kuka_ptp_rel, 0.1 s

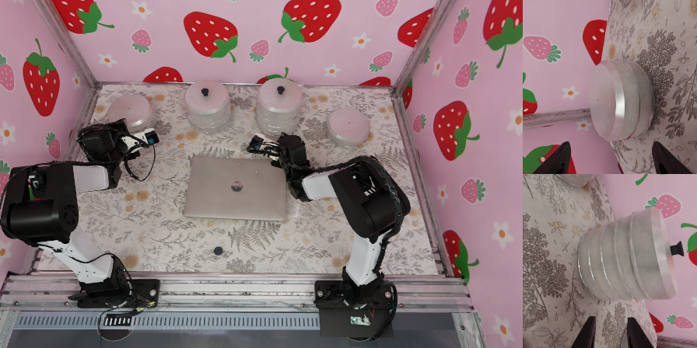R joints 29 106 44 37 18 -56, 443 -125 92, 91 14 -38, 40 -39 83, 29. L joints 7 99 40 34 5 82, 457 352 101, 91 3 -41, -40 -20 -90, 71. Camera -144 -49 891, 50 -1 -87, 0 -100 2

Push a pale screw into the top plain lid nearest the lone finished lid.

R: PTP_REL {A1 3.61, A2 0.56, A3 -0.22, A4 -1.25, A5 4.58, A6 10.88}
R: GRIP(27.9)
L: PTP_REL {A1 0.26, A2 3.90, A3 0.62, A4 1.29, A5 0.15, A6 1.24}
L: GRIP(71.6)
